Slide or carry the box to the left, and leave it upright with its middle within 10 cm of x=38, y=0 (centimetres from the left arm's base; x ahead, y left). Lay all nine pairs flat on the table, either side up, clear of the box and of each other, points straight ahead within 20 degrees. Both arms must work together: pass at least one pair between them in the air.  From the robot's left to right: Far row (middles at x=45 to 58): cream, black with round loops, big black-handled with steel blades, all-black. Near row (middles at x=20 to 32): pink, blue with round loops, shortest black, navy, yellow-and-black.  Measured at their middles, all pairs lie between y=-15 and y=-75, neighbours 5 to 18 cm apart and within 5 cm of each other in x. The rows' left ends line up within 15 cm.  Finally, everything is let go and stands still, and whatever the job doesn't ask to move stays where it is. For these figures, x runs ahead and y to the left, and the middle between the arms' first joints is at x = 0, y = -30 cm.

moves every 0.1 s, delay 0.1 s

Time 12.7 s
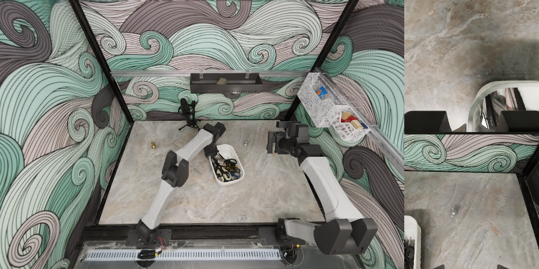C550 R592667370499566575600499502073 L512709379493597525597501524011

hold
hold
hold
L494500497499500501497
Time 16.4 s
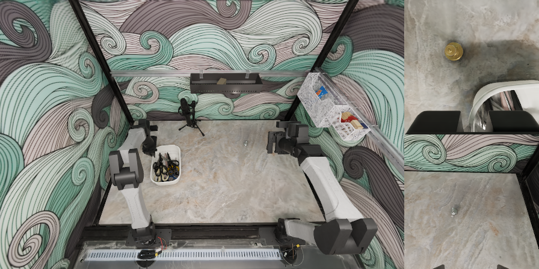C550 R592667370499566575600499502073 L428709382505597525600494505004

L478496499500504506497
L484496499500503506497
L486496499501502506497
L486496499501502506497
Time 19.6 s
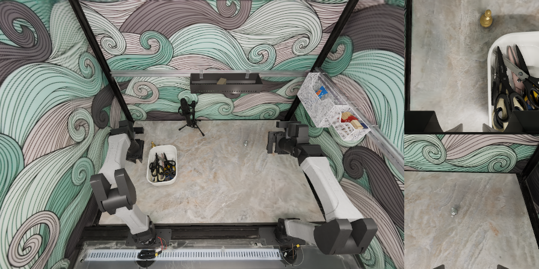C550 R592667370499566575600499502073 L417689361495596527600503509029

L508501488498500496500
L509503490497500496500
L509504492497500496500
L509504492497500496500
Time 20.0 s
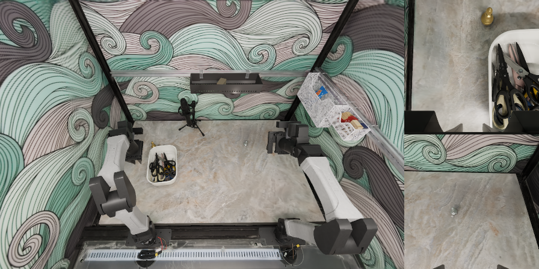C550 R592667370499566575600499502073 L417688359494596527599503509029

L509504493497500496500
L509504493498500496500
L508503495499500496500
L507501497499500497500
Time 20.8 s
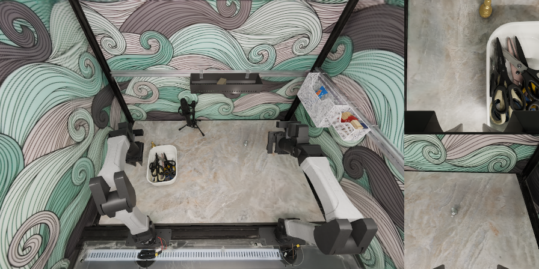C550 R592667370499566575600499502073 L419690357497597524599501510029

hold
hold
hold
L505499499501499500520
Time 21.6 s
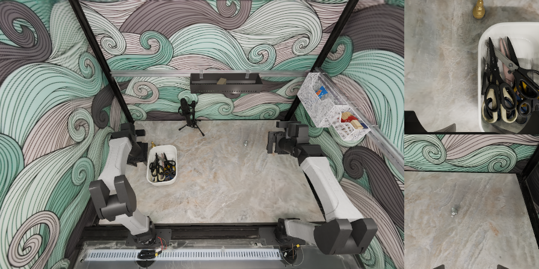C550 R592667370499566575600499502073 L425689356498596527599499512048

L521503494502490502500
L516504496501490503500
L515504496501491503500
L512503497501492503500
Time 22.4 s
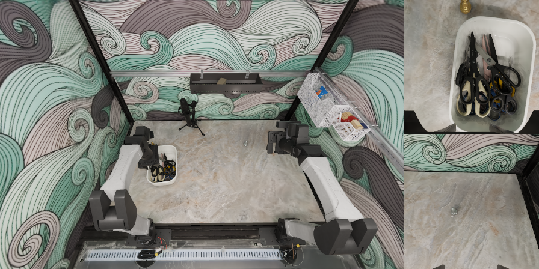C550 R592667370499566575600499502073 L438688353495595531597498524048

L505504498501496503500
L504503499501496503500
L502503499501497503500
L499503500500497503500
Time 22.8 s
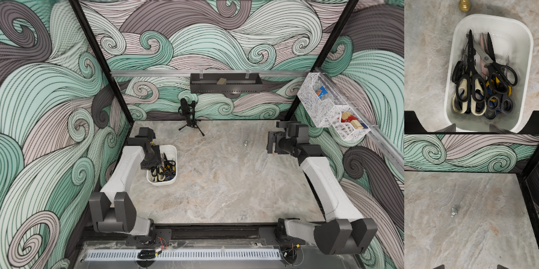C550 R592667370499566575600499502073 L441688352493595532596498526048

L497504501500498503500
L497504501500499503500
L497504501500499503500
L497504501500499503500
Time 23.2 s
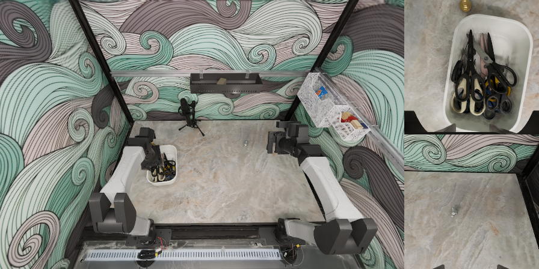C550 R592667370499566575600499502073 L441688352493594532596498528048

L497503500
L498502500
hold
hold
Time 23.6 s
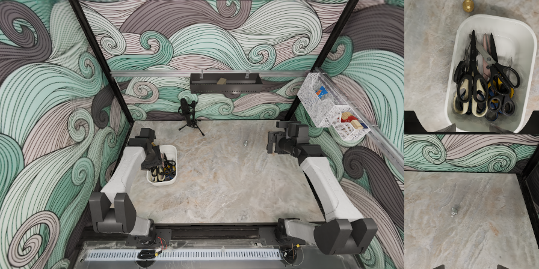C550 R592667370499566575600499502073 L440689352490594532596500529048

hold
hold
L497504510499500498484
L494507520499500496484
L491514531498501495500
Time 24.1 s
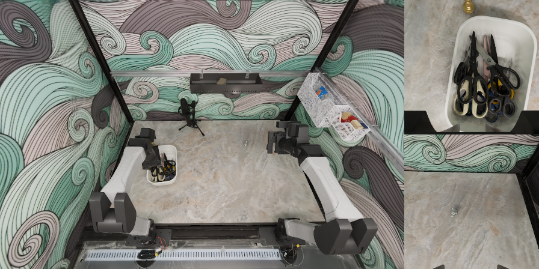C550 R592667370499566575600499502073 L440690353490594532596500529032

L489518538498502494506
L490517541499503493500
L491518540499504493500
L491519541499504493500
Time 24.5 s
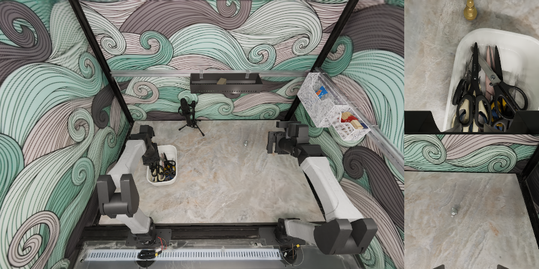C550 R592667370499566575600499502073 L436697363493595529595498530032

L491519538499504493500
L493521530499504494500
L495520523499503495500
L497515516499503496500
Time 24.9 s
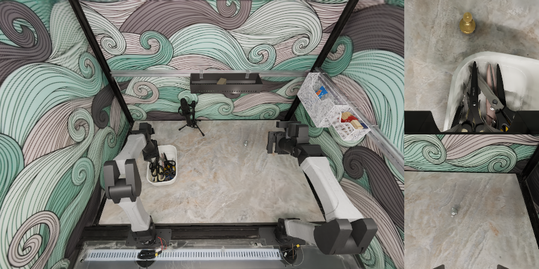C550 R592667370499566575600499502073 L434705372497596527596495529032

L498513512498502496500
L498511509498502497500
L498511508499502497500
L498510507499501497500
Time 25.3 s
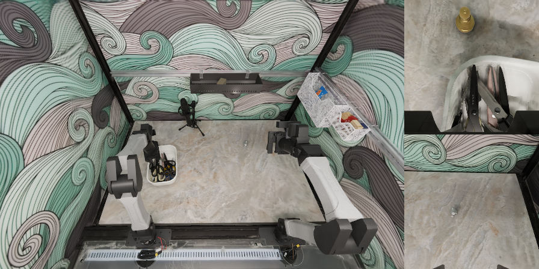C550 R592667370499566575600499502073 L434709373499597524596494528032

L498510505498501497500
L498512503497501497500
L498513503497501497500
L498511503498501497500
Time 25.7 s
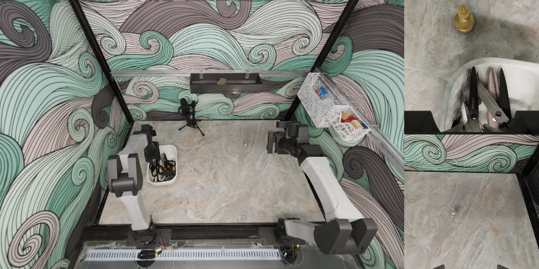C550 R592667370499566575600499502073 L434711373499597522596494528032

L498508503498501498500
L498507503498501498500
L498507502498501498500
L499507503499502499500
L501506503499503500500
L501506503
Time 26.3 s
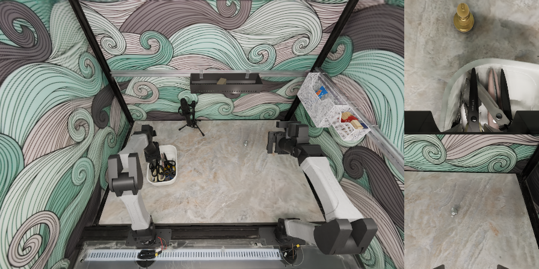C550 R592667370499566575600499502073 L434712373500598522596494527032

L501506502
L500506502
L500506502
L500506502
L500506502
L500506502
L499503501
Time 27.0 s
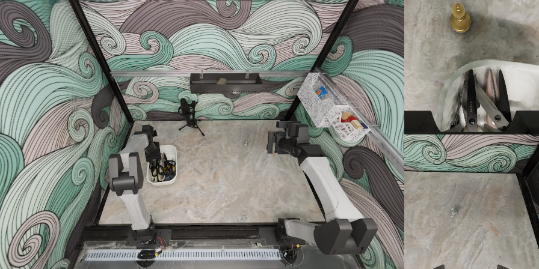C550 R592667370499566575600499502073 L434713374501598521596494526032

L499497502
L499495502
L499495502
L499495502
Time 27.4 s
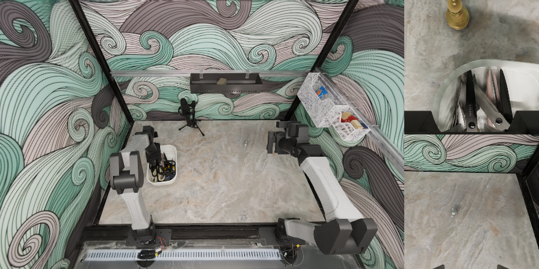C550 R592667370499566575600499502073 L435715374501598520597494525032

L499495502
L499495502
L499495502
L499495502
L499494502
L500493501
L500493500
L500493499
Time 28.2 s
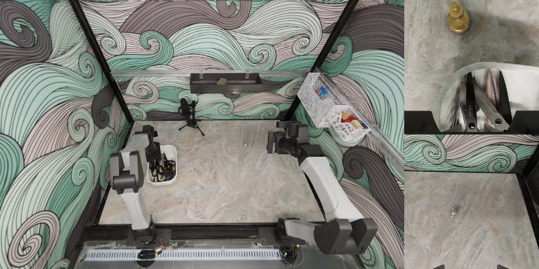C550 R592667370499566575600499502073 L434714374501598521597494525032

L501495499
L501497498
L501499499
L501501498
hold
L501500498
L501500498
L501501498
L501501497
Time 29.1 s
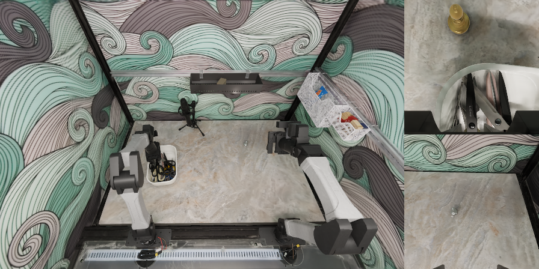C550 R592667370499566575600499502073 L434714375500598521597494525032

L501501496
L501501496
L501501496
L501501497
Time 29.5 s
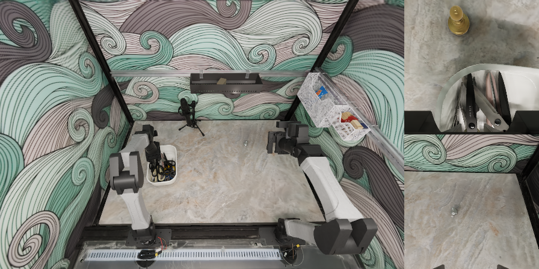C550 R592667370499566575600499502073 L434713375500598522597494525032

L501501498
hold
hold
L500500499500499500469
L500500499500499500469
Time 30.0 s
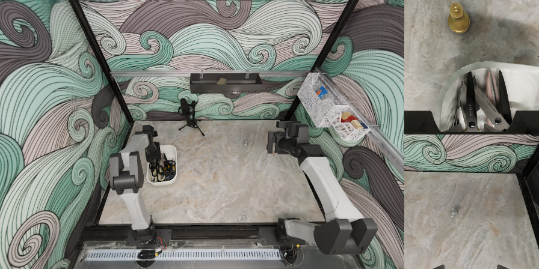C550 R592667370499566575600499502073 L434714374500598521597494525025

L500500500500500500483
L500500501500500500486
L500500501500500500486
L500500501500500500486
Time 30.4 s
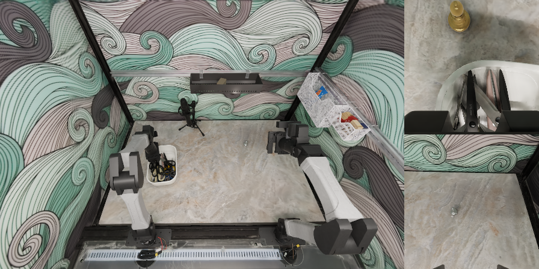C550 R592667370499566575600499502073 L434714374500598521597494525015

L500494502502500500490
L500487503504500500490
L501473506507500500490
L502461508510500501490
L506451511512501501490
L509445515514502502490
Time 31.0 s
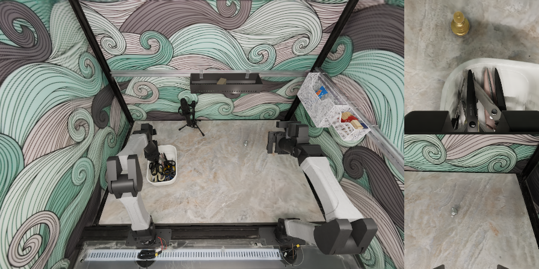C550 R592667370499566575600499502073 L434707374500597526597493525015

L520448512511502502490
L530455505507502503490
L537468498503501502490
L538478495501500502490
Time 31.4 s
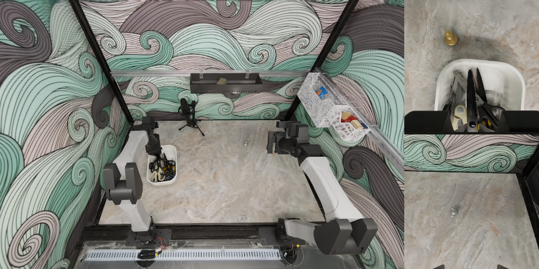C550 R592667370499566575600499502073 L441693375499594534598493521015

L537482494500499502490
L538484495500498502490
L539484498501498502490
L538487499501498501490
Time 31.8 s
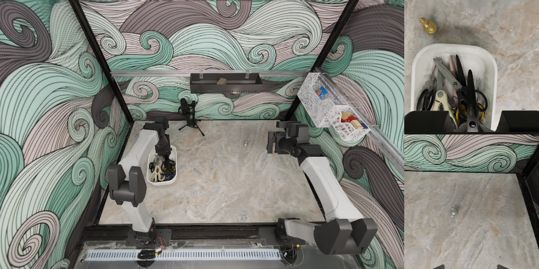C550 R592667370499566575600499502073 L455690370498595530598496519015

L533489498500498501490
L527492496498498502490
L522494497498498502490
L519498500498498502490
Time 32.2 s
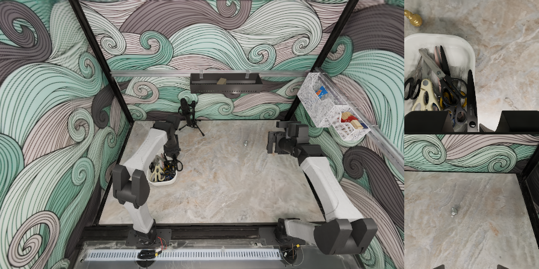C550 R592667370499566575600499502073 L465685366497596529598497518015

L516501501497498502490
L513503502497499502490
L509504504
L508505503497499501490
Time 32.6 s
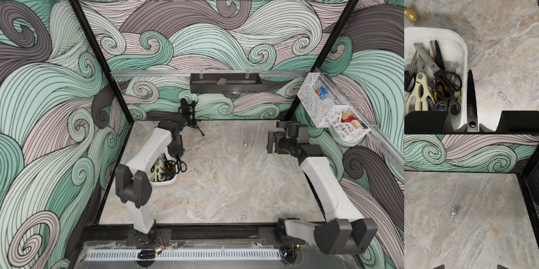C550 R592667370499566575600499502073 L470684365496596527598498519015

L507506501496499501490
L509506500496499501490
L510507499495499501490
L509506501496500501490
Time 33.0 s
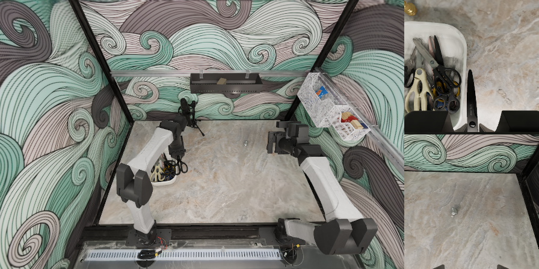C550 R592667370499566575600499502073 L471684363495597524598500520015

L507506504
L506505505
L505504505
L505504505
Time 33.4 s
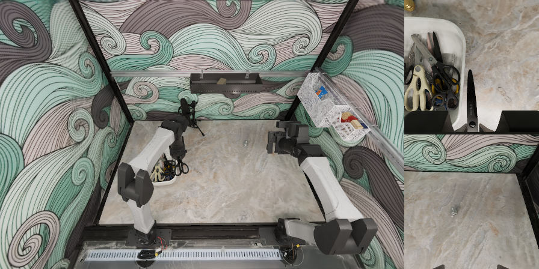C550 R592667370499566575600499502073 L472685362495597522598500521015

L505504505
L504504504
L502503502
hold
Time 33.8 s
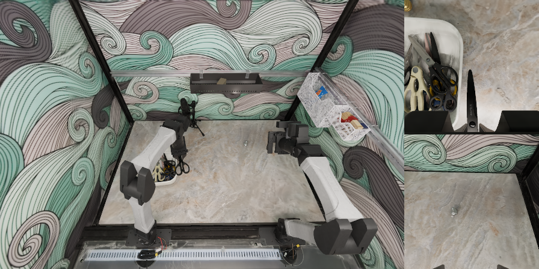C550 R592667370499566575600499502073 L473686363495598521598501520015

hold
hold
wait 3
R496500500499499503467 L503499500500500497490
R492501500498499505467 L506498500501500494490
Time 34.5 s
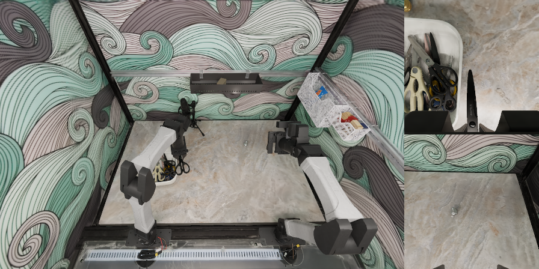C550 R592667370499566575600499502066 L473686363495598521598501520015

R481502500497497512481 L513496500502500487490
R472502500495495518500 L519494500503500481490
R464502501494494523500 L523492495502501476490
R459502502493493526500 L524488491502501473490
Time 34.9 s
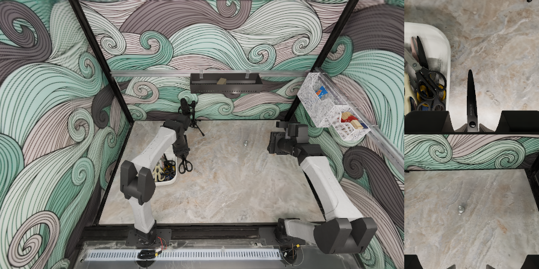C550 R587668369491568573600509505041 L478686366505597525598490519015

R456501501493493528500 L524484491503501470490
R455500500492492529500 L526483490503501470490
R455499500492492529500 L526483488502502470490
R455499501492492529500 L527484487502502470490
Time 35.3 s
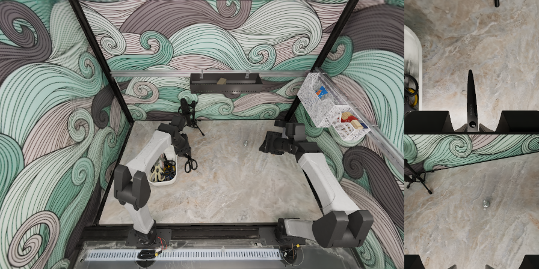C550 R576670369470568567594533509040 L485684367530590530592464517015

R455499500492493529500 L526484487501502469490
R455502497490492529500 L525483486501502469490
R454508493488491529500 L524482486500502469490
R455513490486491529500 L524482485500503470490
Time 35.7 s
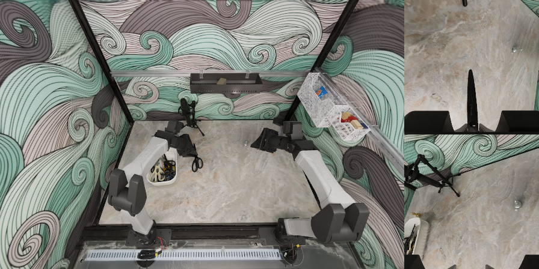C550 R565667371449558563581557514040 L494682368555576535578438512015

R455514489485491529500 L524481485499503470490
R456512489484491529500 L523482484499503470490
R457511488483491528500 L521482483498503471490
R458512487482491528500 L520483482497503471490
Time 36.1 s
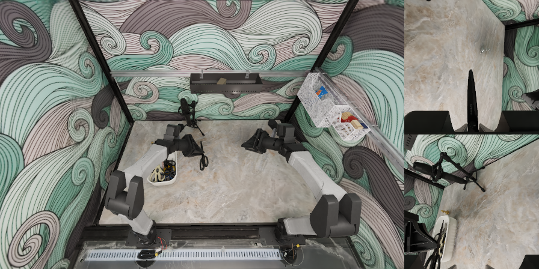C550 R552668372430544556561577517040 L503678369575553539556417505015

R459512486481490528500 L521483481496503471490
R460513486480490527500 L520484480495504472490
R461514486479490527500 L520488480493505474490
R461515486478490526500 L520493481491506476490
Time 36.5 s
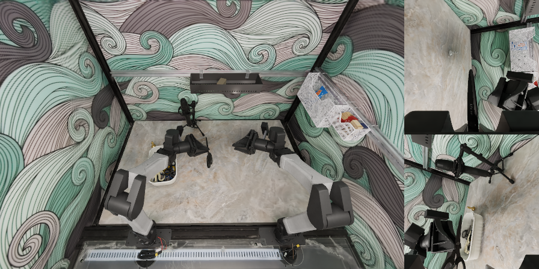C550 R539668372415524547536591519040 L510671370588523542528404494015

R464516485475490525500 L515505483488505482490
R466517486474490523500 L509513485485504488490
R475517489475492518500 L503512488487503493490
R482516491477494513500 L500509490491502497490
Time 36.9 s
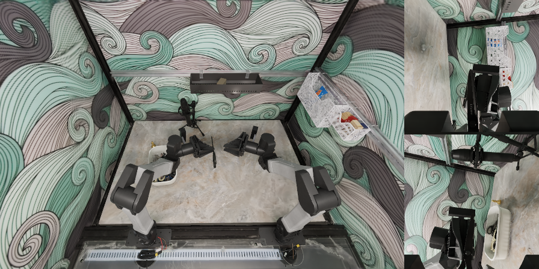C550 R527668370407503537510598515040 L516668368592505539508401494015

R487514495482496507500 L498508491493502499490
R488512497486497503500 L498509491495502500490
R482511501490498501500 L498509491496502500490
R478509506494499501500 L498509491497502500490
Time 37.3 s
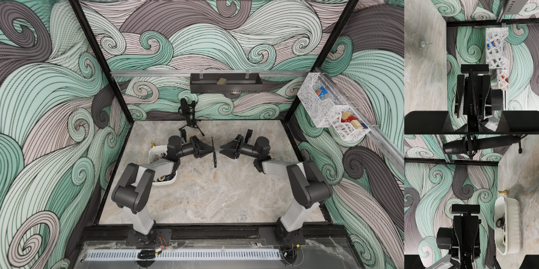C550 R523670368406500533501600502040 L516669368592505538506400499015

R480507508496500500500 L499506492
R483503511497501500500 L499503495
R485501511 L499501497
R485502510
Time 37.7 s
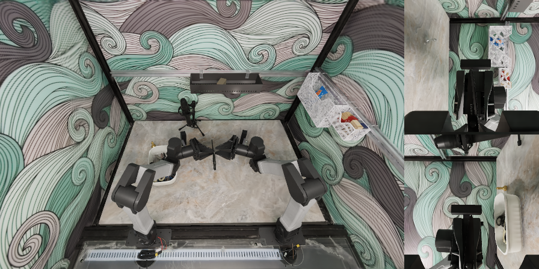C550 R517671369405501531501600500040 L516671366593506537506400501015

R487505509497501500500
R488505509497501500500
R491505508497501500500
R491504507
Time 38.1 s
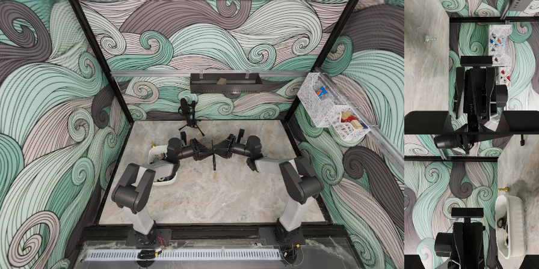C550 R514671370405501532501600500040 L516671366593506536506400501015

R490504507
R489505507
R492505506
R494505506
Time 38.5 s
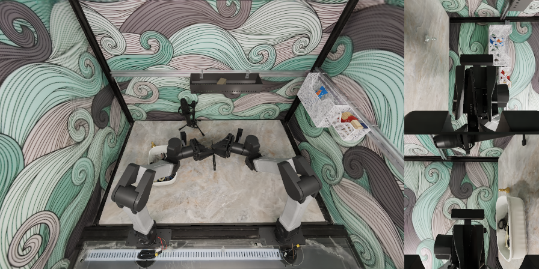C550 R512671371405501532501600500040 L516671366593506536506400501015

R496505505
R496505505
R496505505
R496505505
R497504503498501500460
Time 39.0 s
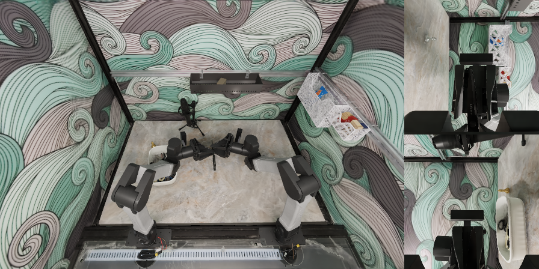C550 R511672372405501532501600499040 L516671366593506536506400501015

R498502501499501500460
R499500501500500500475
R500502501500500500489 L501497501
R500502501500500500489 L501497501
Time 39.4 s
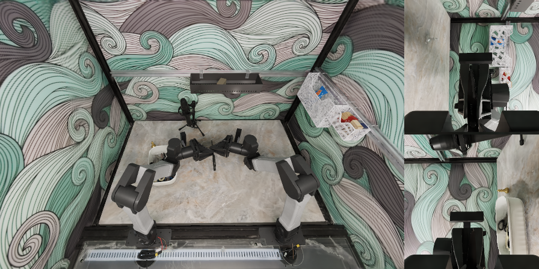C550 R511672372405502532501600498012 L515672366593507537506400502015

R500502500500500500489 L501497501
R500502500 L501497501
R500502500 L501497501
R500502500 L501497500
R500502500 L501497500
L501497500
L501497500
L501497500
L501497500
L501497500
L501497500
L501497500
L501497500
L500497500
L500497500500500500520
L500497500500500500520
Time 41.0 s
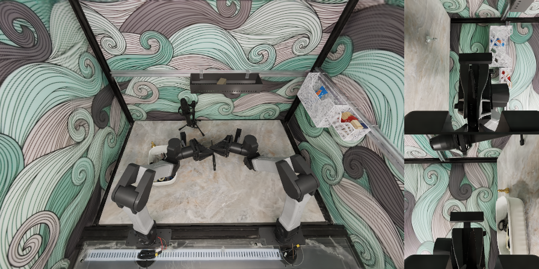C550 R511672372405501532501600497012 L515672366593507537506400502015

L500497500501500500519
R500496499
R500495499
R501495499
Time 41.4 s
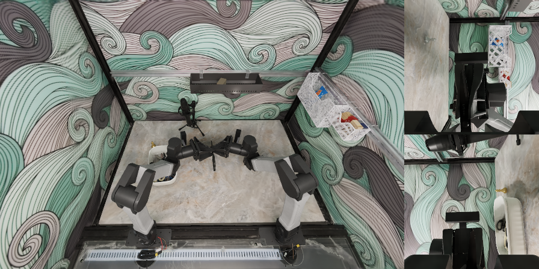C550 R511674372405502532501600496012 L516671366593506537506400501035

R500496499
R500496499
R502496498 L492500497
R504496497 L484500494
R509496496 L471501489499499502500
R513498496 L460503485497499505500
R514499497 L466504488498499505500
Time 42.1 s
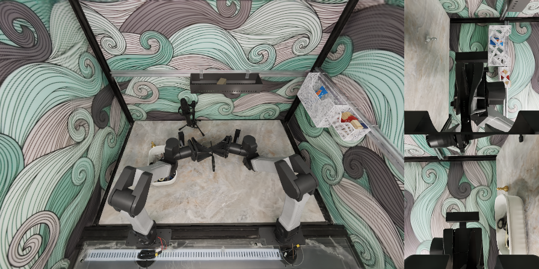C550 R510673371405502531501600497012 L511669364592507537507400502035

R519500500501501495490 L471514491497498510513
R522500501501500492490 L472526492493496516513
R527502506504499486490 L467527496495494521507
R528500512508498482490 L467517502501494522500
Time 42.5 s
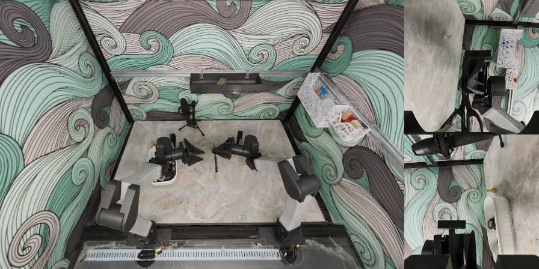C550 R515679372407514533510599488012 L502671359590522537518403515049

R527496518513496480490 L470511507505494524500
R526491522518495479490 L472512508506494525500
R526491524519494479490 L472516507505494527500
R527497527518495478490 L471519507503494527500
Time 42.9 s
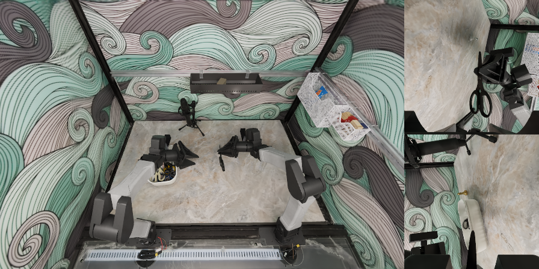C550 R523685376412538528535592483012 L494673355582544537538410522048

R528506530516497476490 L469520509502493528500
R529517533513498475490 L466520510501493528500
R530523533510498474490 L463520511500492529500
R531523534509499473490 L461520511499491529500
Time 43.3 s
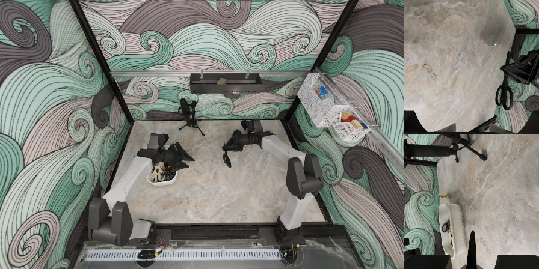C550 R530686381422557527557582493012 L487676353567564538558423527048

R532521534509499473490 L459521511498491530500
R533520535508499473490 L456522510496490530500
R534521534507500473490 L454523511495489530500
R535523533506500472490 L453525511494489530500
